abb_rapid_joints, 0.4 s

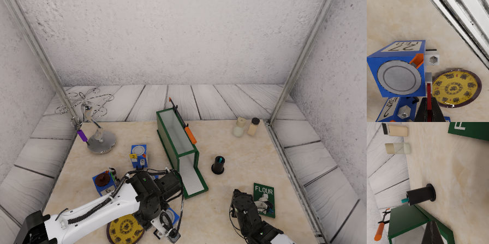R joints 32 53 10 9 33 110, 268 -244 87, 88 -9 -46, -46 6 -89, 0. L joints -55 90 74 -74 0 81, 158 84 130, 1 -1 -100, -70 72 -1, 3. Camera -75 5 863, 69 -4 -72, -4 -100 2
T_ROB_R: MoveAbsJ [31.9,52.6,10.2,9.0,32.8,109.9], vmax, fine, tool0;
T_ROB_R: g_MoveTo 0.0;
T_ROB_L: MoveAbsJ [-54.8,89.6,74.2,-74.0,-0.1,81.0], vmax, fine, tool0;
T_ROB_L: g_MoveTo 3.3;

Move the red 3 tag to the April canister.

T_ROB_L: MoveAbsJ [-54.7,89.8,80.2,-79.8,-0.1,81.0], vmax, fine, tool0;
T_ROB_L: g_MoveTo 0.0;
